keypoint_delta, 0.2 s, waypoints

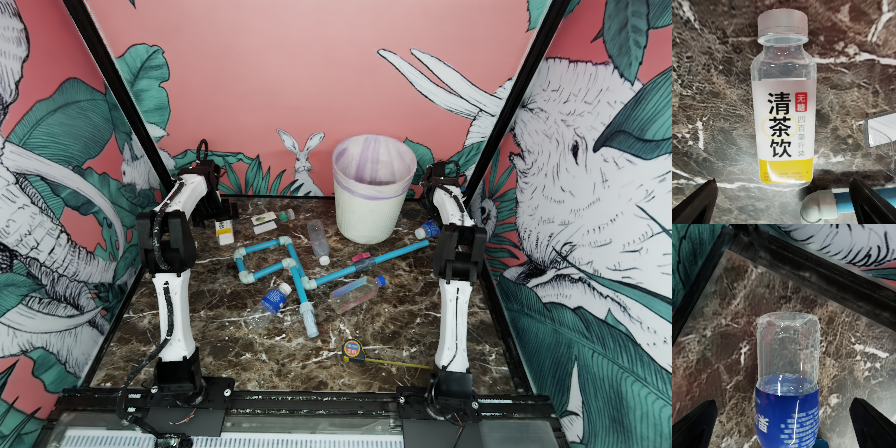R 377 800 727, 37 88 31, 49 11 -87, 93. L -373 793 680, -5 99 15, 96 1 28, 93. Camera 882, 2 76 65, 100 -2 0

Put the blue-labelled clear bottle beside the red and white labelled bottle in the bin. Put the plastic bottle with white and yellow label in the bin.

R503500498507502496504498494 L500500500500499499500499498
